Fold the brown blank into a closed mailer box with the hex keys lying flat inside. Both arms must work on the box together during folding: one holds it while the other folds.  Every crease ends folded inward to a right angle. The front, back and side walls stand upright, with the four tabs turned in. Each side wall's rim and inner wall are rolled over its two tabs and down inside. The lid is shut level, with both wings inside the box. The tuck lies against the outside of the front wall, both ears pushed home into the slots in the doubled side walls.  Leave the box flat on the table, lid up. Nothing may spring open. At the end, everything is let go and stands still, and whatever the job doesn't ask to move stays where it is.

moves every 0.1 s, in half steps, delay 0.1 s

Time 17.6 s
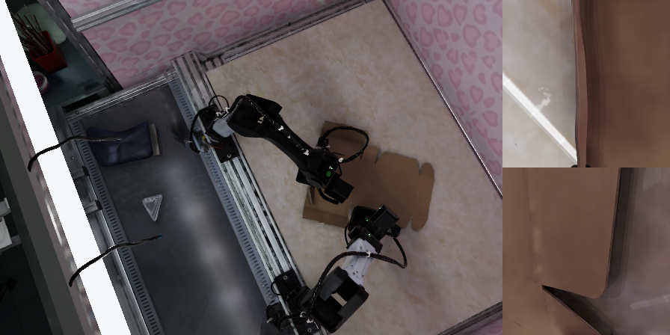C578 R590844289509588547480548415030 L552838317506597524597500475002

R516444542501506498500
R518448539501508498500
R509468528498506499500
R506482520497506501500
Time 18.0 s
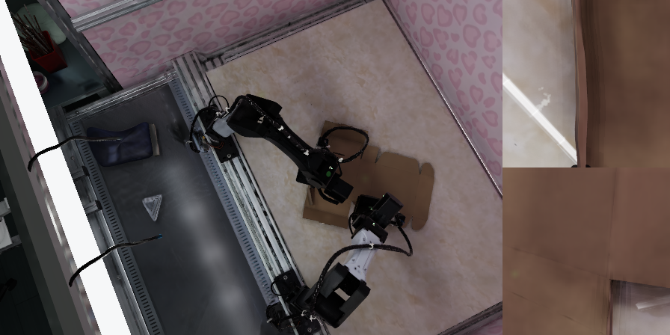C578 R592838296510587548480549415030 L552838317506597523597500475002

R507486514498506499500
R508484512499506497500
R509480513502506496500
R509480513502504496500
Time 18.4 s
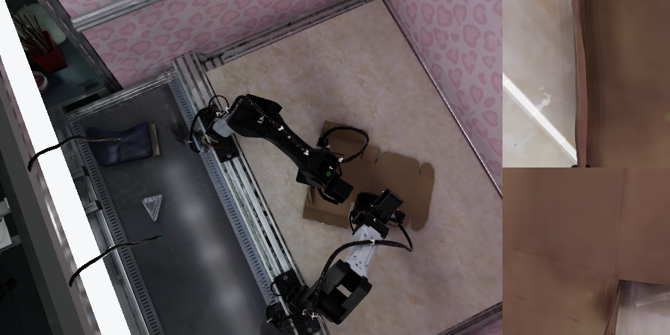C578 R592839296509588546479547414030 L552838317506597523597500475002

R510480511502504496500
R510480511502504496500
R508480510502504495500
R508480510502504495500
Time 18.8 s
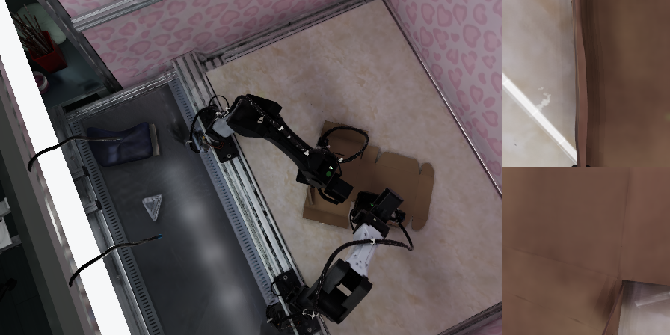C578 R592838297509588546478547414030 L552838317506597523597500475002

R507482508503504497500
R506486505
R505490502
R502492501
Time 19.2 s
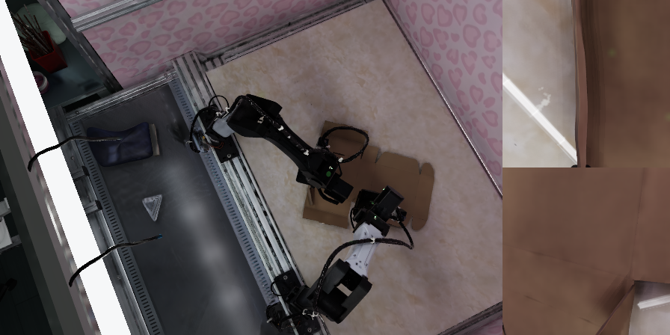C578 R593837298511588547478548415030 L552838317506597523597500475002

R502494501
R502494501
R502494501
R502494501
R502494501
R502494501
R502494501
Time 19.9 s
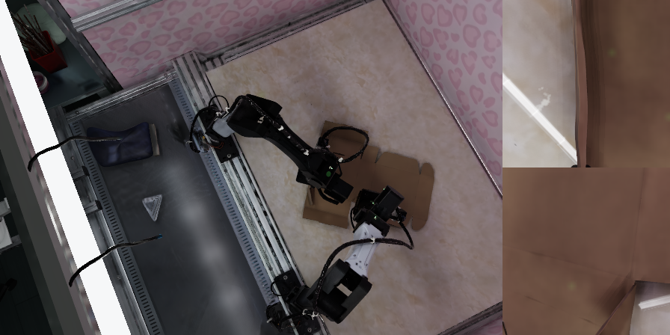C578 R593837298511588547477548415030 L552838317506597523597500475002

hold
hold
hold
hold
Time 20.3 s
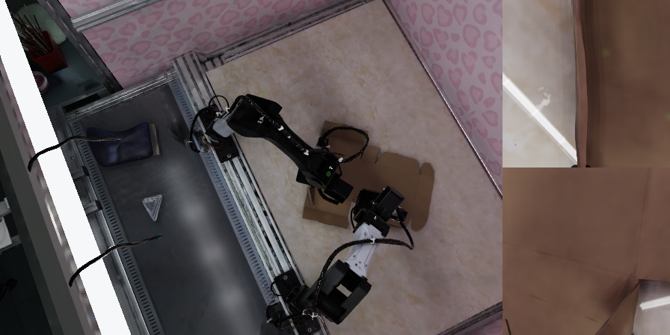C578 R593836298511587547478548415030 L552838317506597523597500475002

R496482489 L500500500500500500516
R493464477 L500500500500500500516
R483446470 L500482500500500500521
R473438468 L500462500500500500510
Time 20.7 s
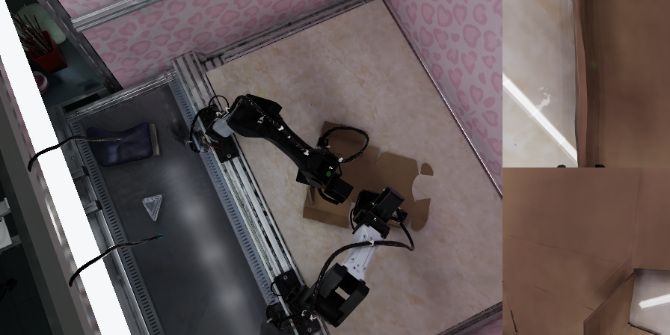C578 R592831296512587548477549416030 L552838317506597524597500475021

R460442467 L498430519496508498505
R449448463495498502500 L500400533490514493500
R435476479493476486505 L494392581477534487500
R424500498490452469505 L491392621468550483500
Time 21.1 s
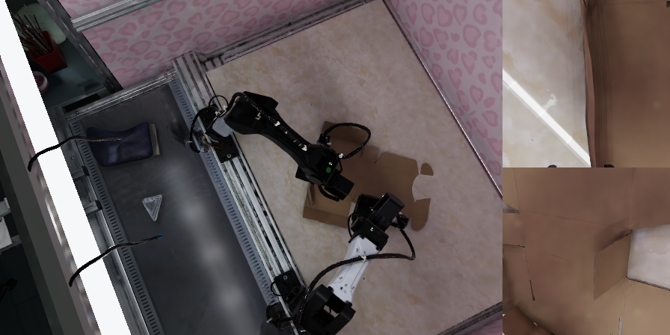C578 R586819292514585550481552417032 L551829321508598520595499469026

R419524509488434455500 L483410648463564481500
R426536513485426445500 L491422641460576477500
R435530517491424439500 L546452596457590474500
R441520524494422436500 L596474555454600470500
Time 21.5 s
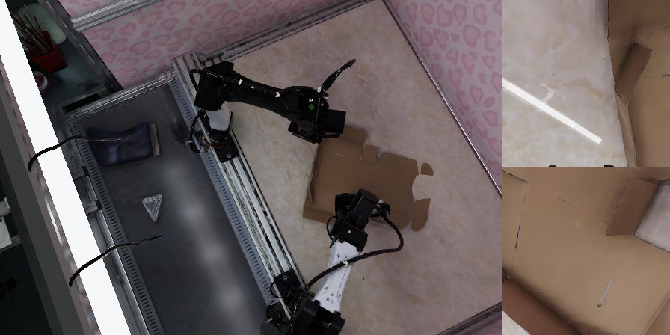C578 R571822294514585551523547415035 L547817350516599498586486451026

R444516527498420433505 L642496521451608467500
R443516529498420433505 L674498509446608460500
R444516527498420433500 L645486500455586458505
R441514528498420433500 L602476494466564463505
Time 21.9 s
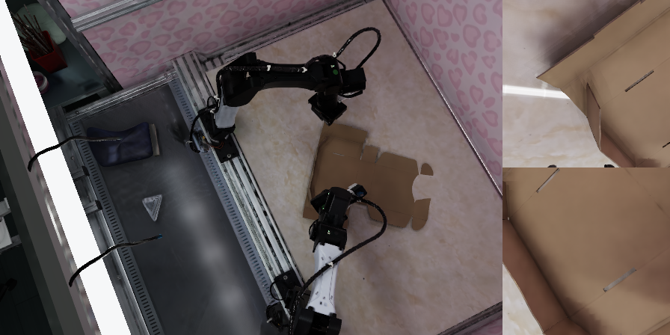C578 R559824298516581556568532434039 L569822357515593467556465425028

R440512530500420432500 L543466482480540471500
R438514529500420432500 L524462482486524478500
R467536544501442450500 L514470489491512485500
R495558559502464466500 L516474494492506488500
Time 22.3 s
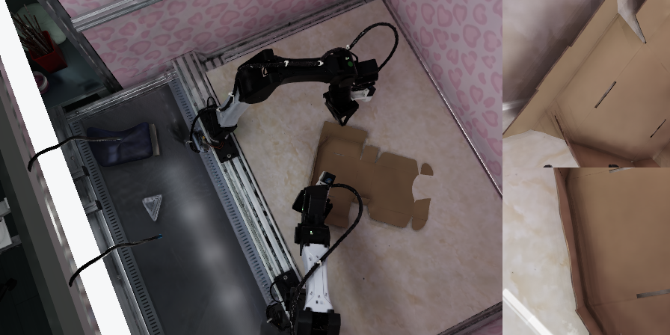C578 R548825302514577563595508468039 L573821355515589458541456420030

R514574566500484480493 L519474498494502489500
R517578560501492487493 L521474498495502487500
R517554550506496492488 L517480501496500489500
R515534544509498495491 L510488502499500493500
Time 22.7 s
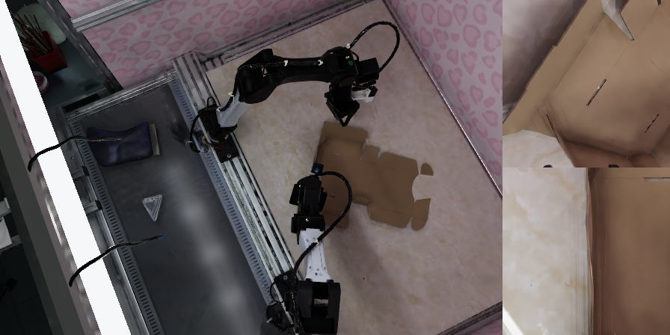C578 R550836310515578561597501475029 L574819354517588456538453421030

R510518531509498495495 L508492501
R505510522506498496500 L506494501
R504506515 L504494500
R504508511 L502496501
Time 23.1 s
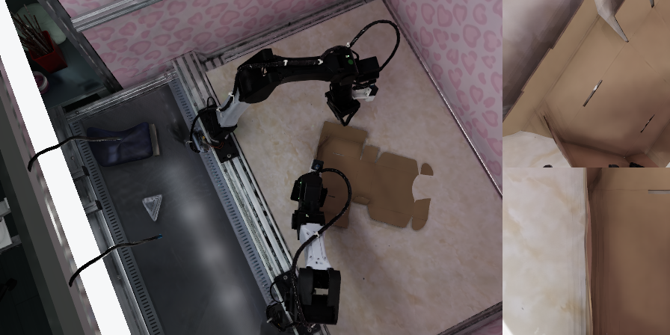C578 R551837313516576563597500475024 L574819354518588455538452421030

R502510510 L502496501
R503512508 L502496501
R504510506
R503506503
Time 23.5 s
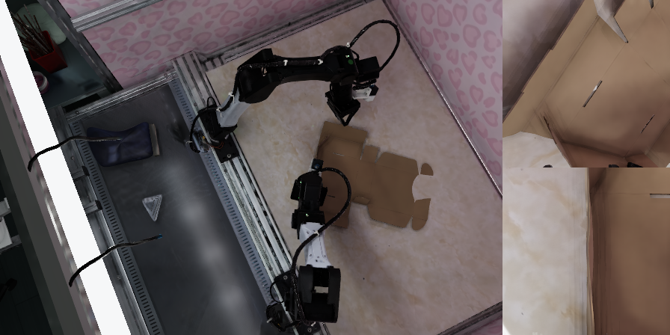C578 R551838314516576563597500476024 L574819354518588455538452421030

hold
hold
R501504498
R501504498
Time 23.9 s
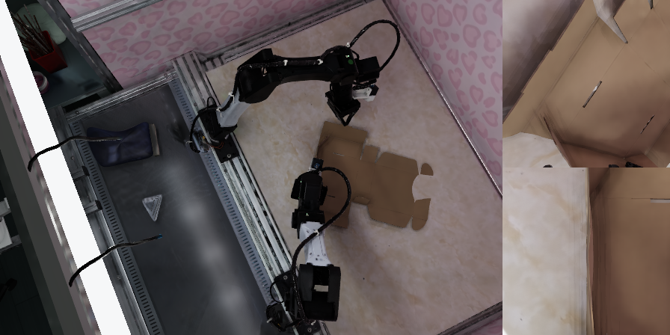C578 R551838314516575564597500476024 L575819355518588455538452421030

R501504498
hold
hold
hold
hold
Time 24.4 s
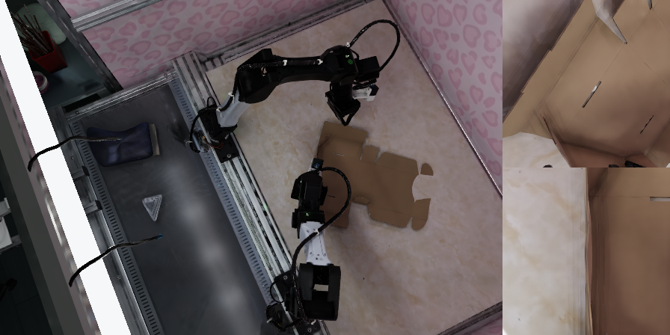C578 R551838314516575564597499476024 L575818355519588456538452421030

hold
hold
hold
R499500497500500500488
R499500497500500500488
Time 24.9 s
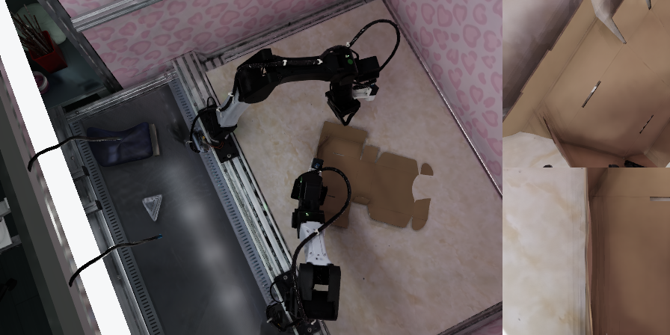C578 R551839314516575564597499476018 L575818355519588456538452421030

R499500497500500500494
hold
hold
hold
R499500497500500500488
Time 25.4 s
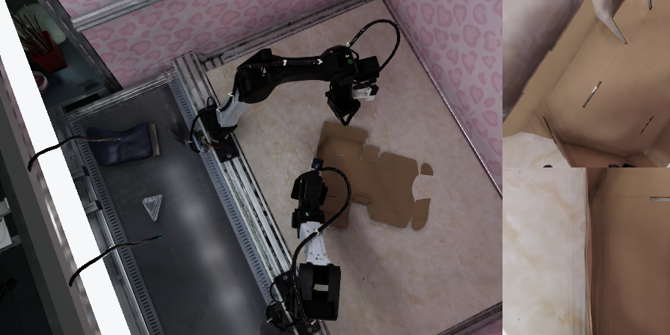C578 R551839314516575564597499476013 L575818355519588456538452421030

R499500497499500502488
hold
hold
hold
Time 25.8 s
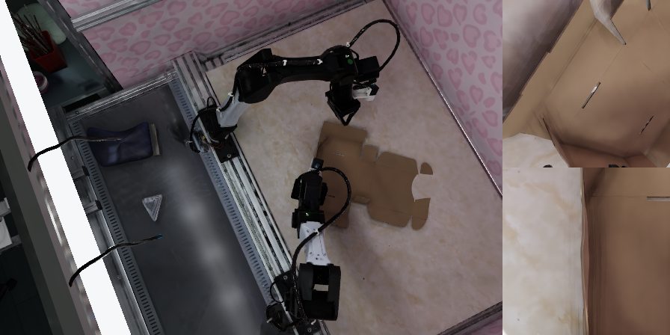C578 R551839314517575564597499476002 L575818355519588456538452421030

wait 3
R501502483500482500499
R504500467500466500499
R504500452500452500499
R496502450498442499499
R488500453500434500499
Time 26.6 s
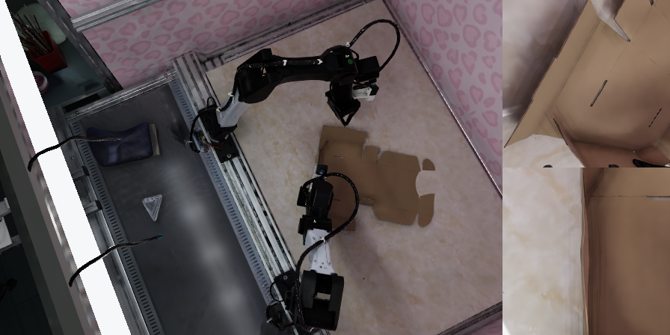C578 R555838308508575565599500489002 L575818355519588456538452421030

R480502456500432500499
R473502468502444501499
R468502470502448501499
R471502472501452503499
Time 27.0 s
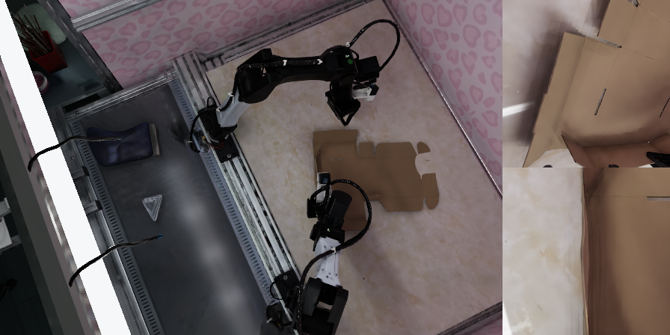C578 R556838302493575565599499511002 L575818355519588456538452421030

R474502471501456503499
R480500471501462503499
R477500478498468504499
R478500481498470504499
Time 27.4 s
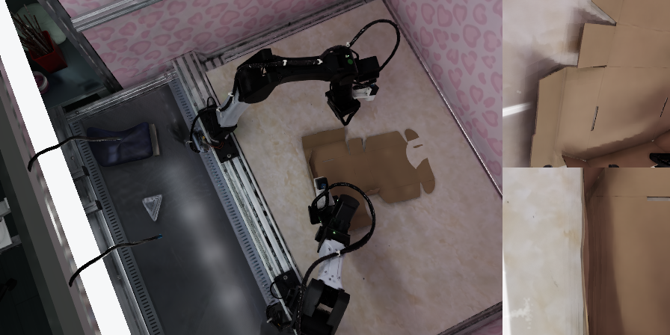C578 R556839299483575564596499527002 L575818355519588456538452421030

R480500480498472504499
R483500479498472504499
R484498482498474504499
R484498486498480504499
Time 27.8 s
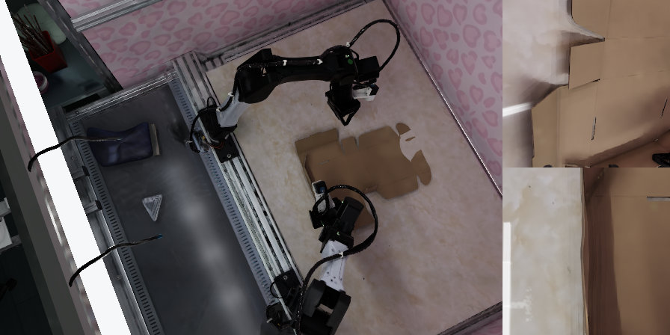C578 R556838296477575562593498536002 L575818355519588456538452421030

R484500493498486505499
R484500497499488506499
R486500498499490506499
R486500498499492506499
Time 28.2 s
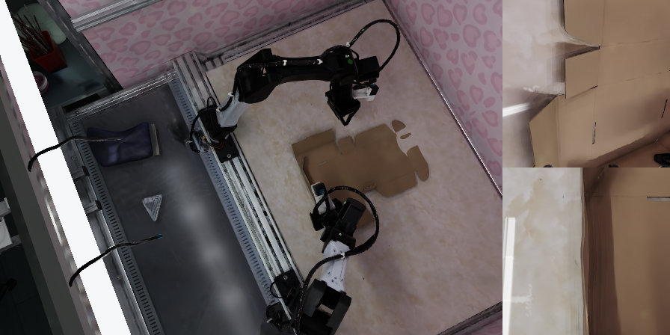C578 R555838295475575561592499540002 L575818355519588456538452421030

R489498499500494504499
R493498501
R497498503
R500498504
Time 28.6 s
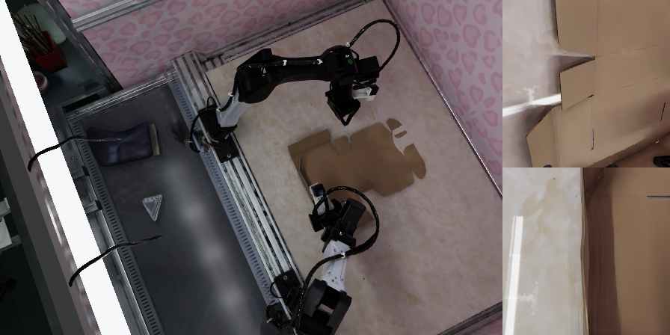C578 R553839295472575559591501542002 L575818355519588456538452421030

R500498504
R500498504
R503498503
R503498503
R503498503
hold
R503498503
R503498503
R503498503
hold
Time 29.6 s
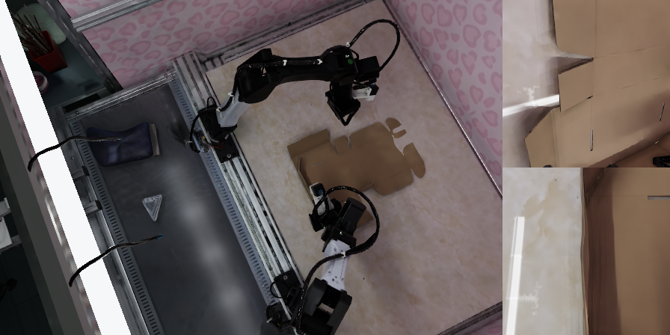C578 R553838295471575560591501542002 L575818355519588456538452421030

hold
hold
hold
hold
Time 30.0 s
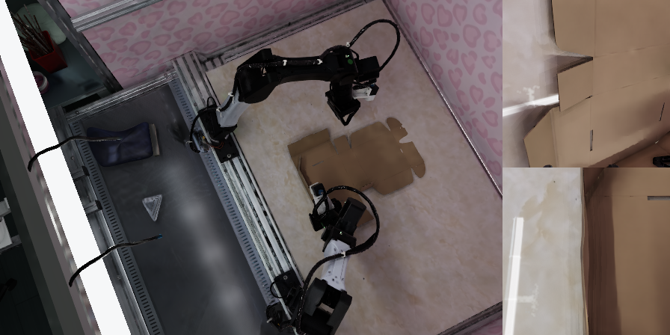C578 R554838295472575560591501542002 L575818355519588456538452421030

L503530493
L508558486
L511586481
L510574483
L515578482
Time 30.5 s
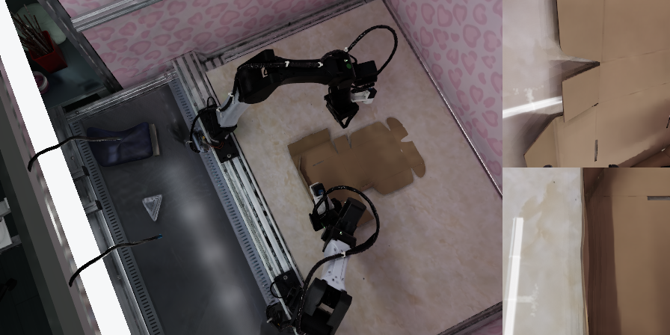C578 R554838295472575560591501542002 L575825353519588456538452421030

L516582485
L511588485
L511584485
L509564489
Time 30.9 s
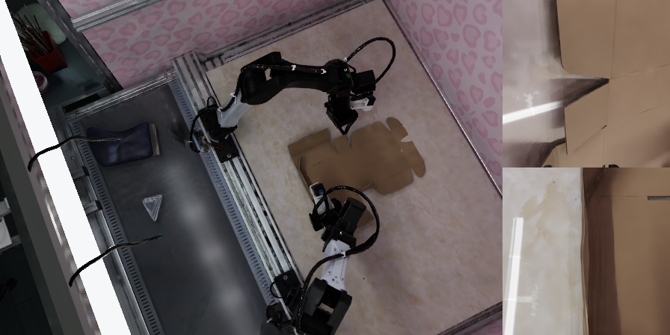C578 R554838295472575560591501542002 L577834351520587456538452421030

L506556492
L502552495
L498554495
L494554493499498506500
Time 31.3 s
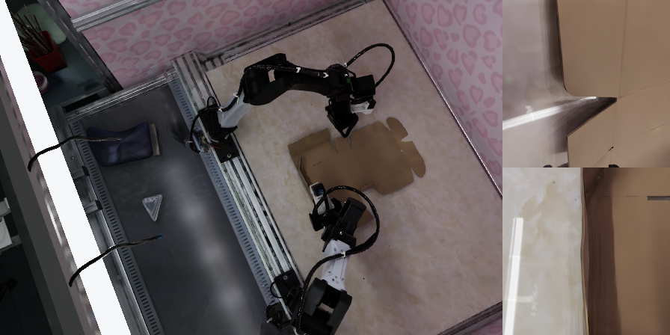C578 R554838295472575560591500542002 L579838350522587456537451421030

L493548492499498506500
L493546492499500506500
L494546493499500506500
L492550494499500508500
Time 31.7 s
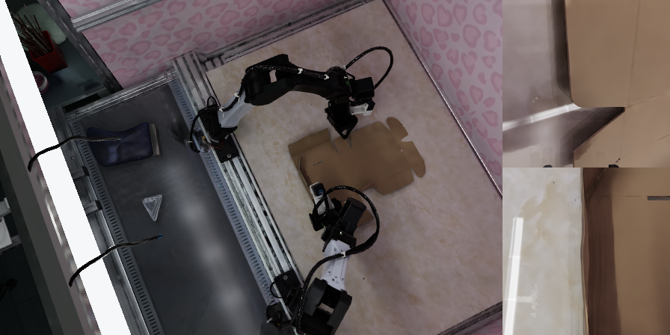C578 R554838295472575560591500542002 L579840350523587456537451421030

L490546493499500508500
L490540493499502508500
L490534493499502508500
L490532493499502506500
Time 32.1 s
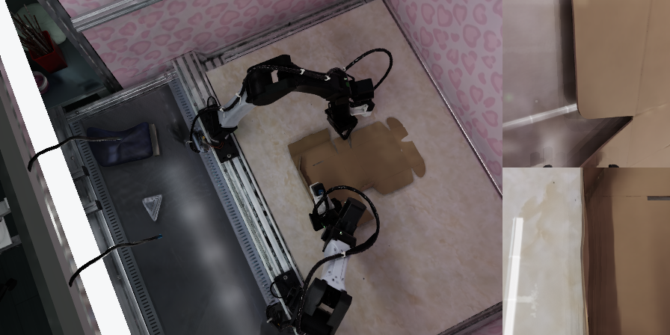C578 R554838295472575560591500542002 L579842350522587456538451421030

L490532493499502506500
L490530493499502506500
L487528494499500506500
L490518498
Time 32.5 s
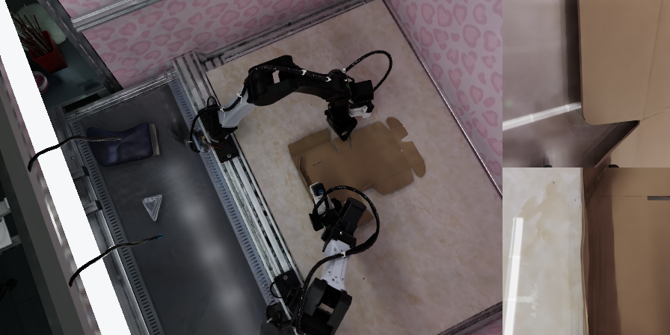C578 R554838295472575560591500542002 L579844349521587456538451421030

L492514499
L492514499
L491514500
L494504493
L499494484
L507488466
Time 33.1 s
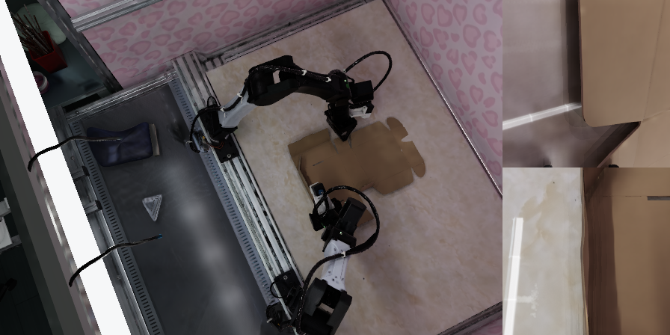C578 R554838295472575560591500542002 L579844349521587456538451422030

L514480449
L521462448
L526448457
L525448470
